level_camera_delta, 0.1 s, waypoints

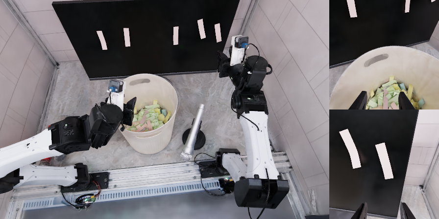R 215 502 536, -21 9 97, 98 1 21, 41. L -134 534 359, 28 33 90, 95 2 -31, 39. Camera 881, -2 86 51, 100 2 0

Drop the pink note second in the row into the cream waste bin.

R500500500500500500499 L496489555511486502501
